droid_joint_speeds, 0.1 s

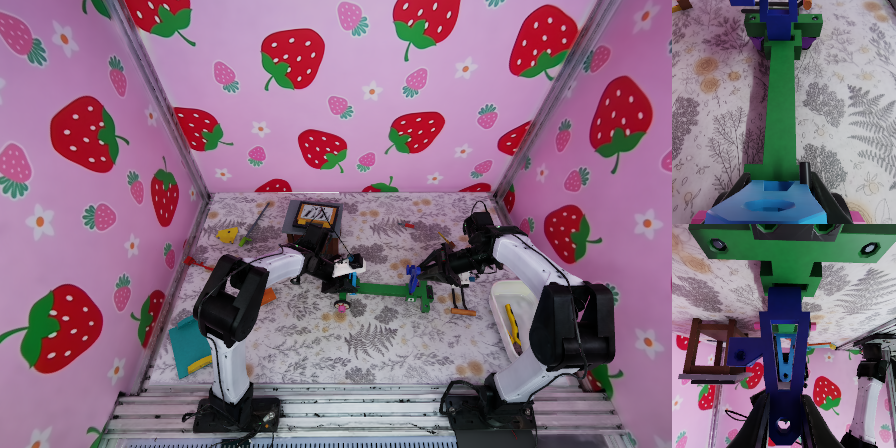R joints 1 94 68 -58 -50 98, 308 -169 152, 8 77 -63, -100 9 -2, 24. L joints -26 110 67 -20 45 58, 322 14 70, -5 -76 -64, -100 8 -2, 40. Camera -122 61 885, 64 0 -77, -1 -100 -1

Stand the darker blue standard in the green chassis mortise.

[0.00, 0.00, 0.03, -0.02, 0.00, -0.01, 1.00, 0.00, 0.00, 0.00, 0.00, 0.00, 0.00, 1.00]
